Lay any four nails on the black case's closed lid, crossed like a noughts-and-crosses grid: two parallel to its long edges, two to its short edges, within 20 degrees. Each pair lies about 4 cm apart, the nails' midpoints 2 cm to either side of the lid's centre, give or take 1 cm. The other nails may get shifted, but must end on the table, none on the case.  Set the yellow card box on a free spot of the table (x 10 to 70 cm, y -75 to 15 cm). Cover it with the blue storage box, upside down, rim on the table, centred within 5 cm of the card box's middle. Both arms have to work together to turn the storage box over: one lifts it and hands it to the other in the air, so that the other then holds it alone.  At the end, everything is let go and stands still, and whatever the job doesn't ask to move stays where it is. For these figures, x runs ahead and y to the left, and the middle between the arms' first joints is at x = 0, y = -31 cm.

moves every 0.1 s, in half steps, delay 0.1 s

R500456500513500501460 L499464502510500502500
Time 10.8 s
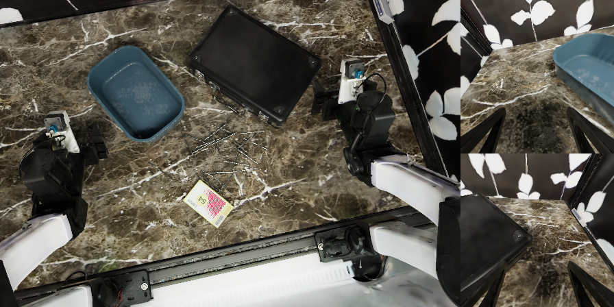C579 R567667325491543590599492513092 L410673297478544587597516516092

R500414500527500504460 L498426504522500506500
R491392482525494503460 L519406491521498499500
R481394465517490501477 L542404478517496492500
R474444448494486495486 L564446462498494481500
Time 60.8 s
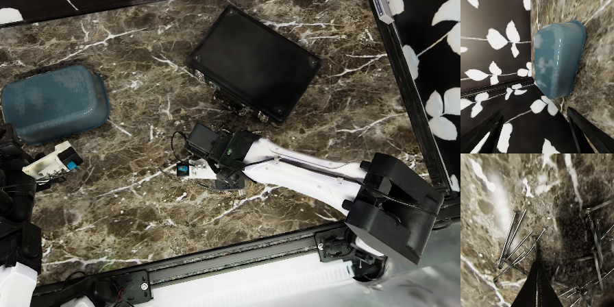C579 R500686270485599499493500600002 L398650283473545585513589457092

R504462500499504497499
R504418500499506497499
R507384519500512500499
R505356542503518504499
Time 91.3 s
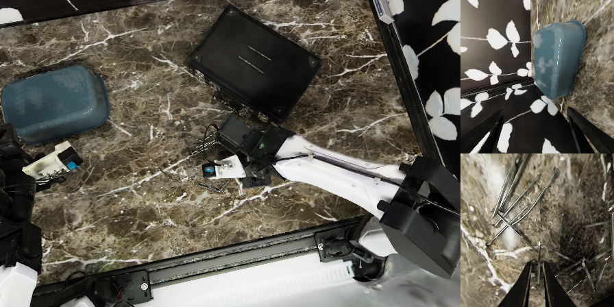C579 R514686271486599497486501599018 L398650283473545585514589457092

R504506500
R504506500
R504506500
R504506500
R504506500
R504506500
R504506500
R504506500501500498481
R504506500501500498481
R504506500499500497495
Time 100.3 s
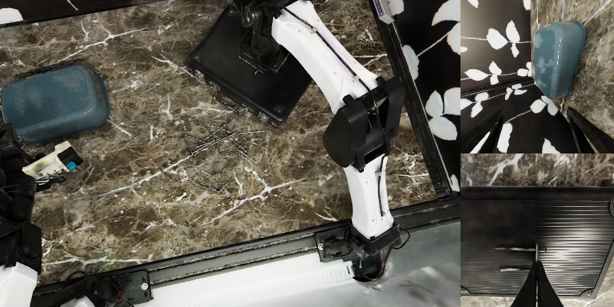C579 R524669336506599513583502444002 L398650283473545585514589457092

R496508505
R496508505
R496506503
R497506501
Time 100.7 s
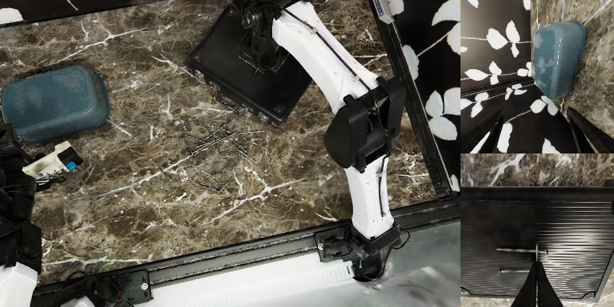C579 R524669337505599514583504444002 L398650283473545585514589457092

R497506501
R498506499
R498506499
R498506499
R498506499
R499506497
R501506498
R499506497
R501506498
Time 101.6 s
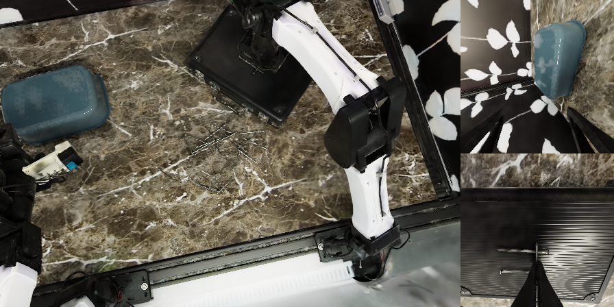C579 R523669337505599515583504444002 L398650283473545585514589457092

R501506498
R500506500498500499514
R500504500498500499507
R500504500
R502504501
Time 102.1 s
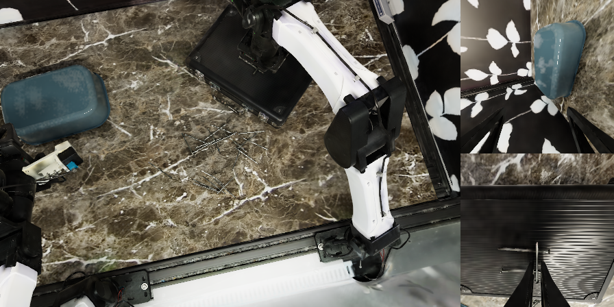C579 R523669336504599514583505444007 L398650283473545585514589457092

R503504504
R503504504
R501504503
R500456504511502505500
R500406504522500510500
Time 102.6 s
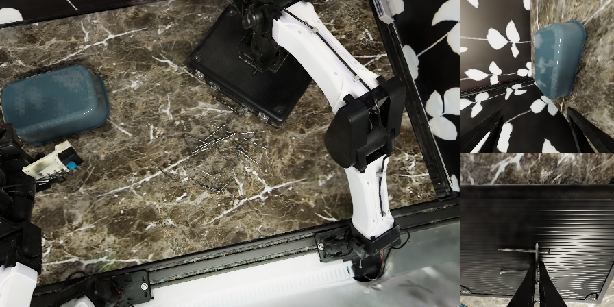C579 R523670336504599514583505444007 L398650283473545585514589457092

R496364494531498515500
R492328483537494520500
R495360482531494515500
R475418468521484508500
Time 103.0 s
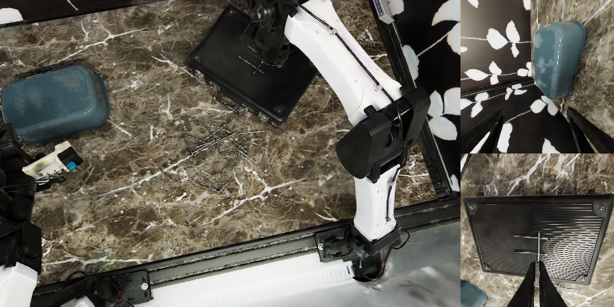C579 R523651336496596527582518445007 L398650283473545585514589457092

R455480450508474497500
R439508436504466491500
R432502433506462492500
R434486438512462494500
